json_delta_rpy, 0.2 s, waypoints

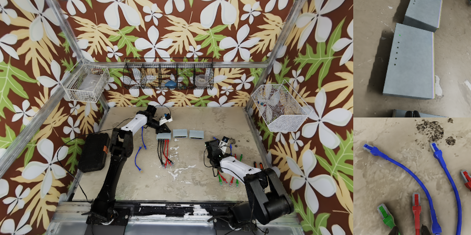R 328 -273 66, 59 -33 -74, -49 -87 0, 24. L 499 41 44, -5 -80 -60, -95 -14 27, 0. Camera -97 -48 886, 65 4 -76, 4 -100 -2

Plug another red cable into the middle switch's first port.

{"right": {"position": {"x": -14.6, "y": -2.5, "z": -13.5}, "rotation": {"roll": 0.9, "pitch": 2.5, "yaw": 1.4}, "grip": 0.26}, "left": {"position": {"x": 1.3, "y": -17.0, "z": 26.1}, "rotation": {"roll": -7.2, "pitch": -1.7, "yaw": -1.9}}}
